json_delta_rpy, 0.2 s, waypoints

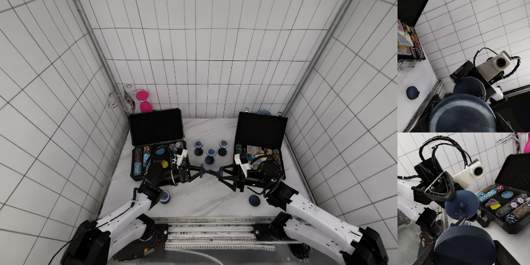R 173 -38 267, 23 97 -9, 91 -24 -34, 58. L 189 53 263, 20 -98 5, -33 -2 94, 61. Camera -122 66 892, 64 -1 -77, -1 -100 0

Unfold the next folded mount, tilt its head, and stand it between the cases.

{"right": {"position": {"x": -10.9, "y": 4.1, "z": 14.8}, "rotation": {"roll": -15.9, "pitch": 0.4, "yaw": -16.1}, "grip": 0.18}, "left": {"position": {"x": 7.7, "y": 1.4, "z": -6.1}, "rotation": {"roll": 15.9, "pitch": -4.4, "yaw": 15.3}, "grip": 0.21}}
